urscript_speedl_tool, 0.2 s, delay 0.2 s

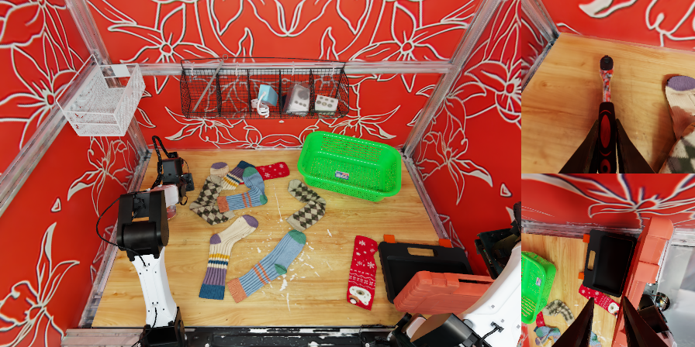R 521 623 264, 23 94 24, 11 22 -97, 36. L -314 835 683, -17 66 73, 98 0 22, 22. Camera 875, -1 76 65, 100 1 0

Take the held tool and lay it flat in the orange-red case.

speedl(in_tool([0.000, 0.000, 0.000, 0.00, 0.00, 0.00]), a=5) # right
rq_move(154) # right
speedl(in_tool([0.052, 0.048, -0.134, 0.01, 0.01, 0.00]), a=5) # left
rq_move(255) # left
